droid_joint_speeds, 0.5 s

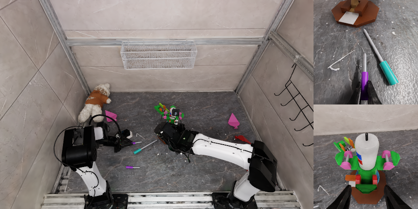R joints 60 96 72 -28 50 46, 321 -23 204, 86 -6 -50, -8 -100 -2, 52. L joints 11 106 48 -31 56 89, 299 220 36, 16 -81 -56, -98 -19 0, 10. Camera -122 67 897, 64 -1 -77, -1 -100 0

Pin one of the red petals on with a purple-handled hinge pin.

[-0.04, -0.36, -0.32, -0.02, -0.11, 0.18, 0.44, -0.30, -0.03, 0.40, -0.29, 0.05, -0.17, 1.00]
